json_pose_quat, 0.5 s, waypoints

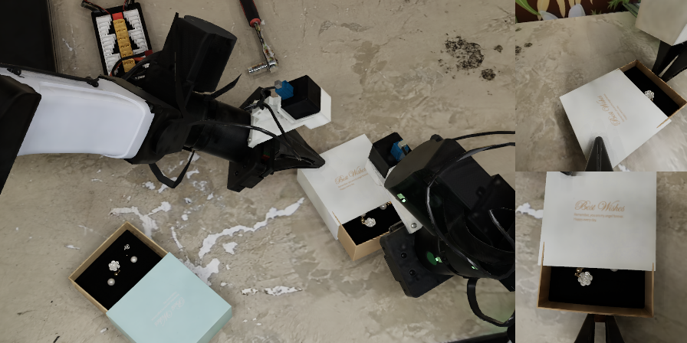R 149 -206 34, 43 17 -89, 33 -94 -2, 11. L 262 -135 49, -22 -85 -48, -97 25 -1, 0. Camera -120 4 725, 49 -10 -87, -20 -98 0
{"right": {"position": [0.149, -0.206, 0.034], "rotation": [0.048, -0.958, -0.161, -0.232], "gripper": 0.011}, "left": {"position": [0.262, -0.135, 0.049], "rotation": [0.402, 0.525, -0.681, 0.314], "gripper": 0.000}}

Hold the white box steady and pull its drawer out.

{"right": {"position": [0.128, -0.219, 0.027], "rotation": [0.030, -0.969, -0.160, -0.187], "gripper": 0.009}, "left": {"position": [0.262, -0.132, 0.043], "rotation": [0.399, 0.536, -0.680, 0.303]}}
